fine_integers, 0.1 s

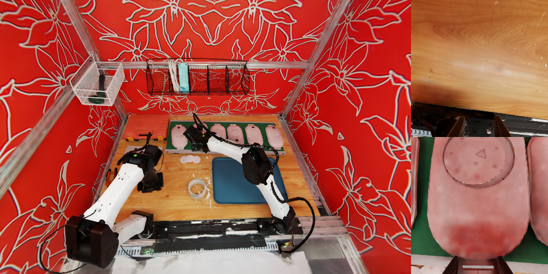R 421 54 76, 58 0 -81, 4 -100 3, 37. L 146 265 119, 0 0 -100, 18 -98 0, 31. Camera -150 61 856, 63 -4 -78, -3 -100 2
42138,5367,7623,29732,722,9580,3685,14571,26484,11936,31248,2794,-58,3096

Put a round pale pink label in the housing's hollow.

43015,6025,6524,29772,470,10157,2406,14575,26460,11941,31248,2794,-61,2998
